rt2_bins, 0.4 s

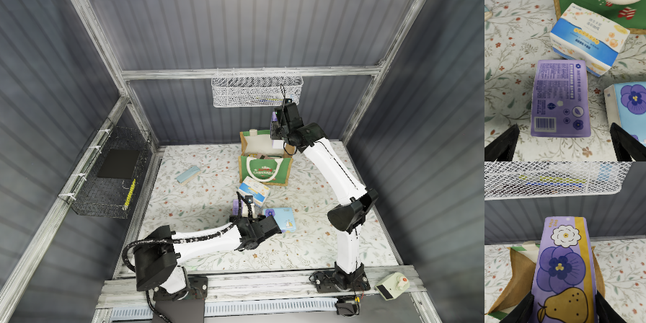R 505 -109 353, 82 -2 -57, -5 -100 -4, 47. L 222 47 127, 70 4 -72, -1 -100 -7, 89. Camera -101 66 903, 62 -1 -78, -4 -100 -1

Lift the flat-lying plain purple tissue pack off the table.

0 128 128 128 129 128 128 159 134 133 123 121 141 130 1
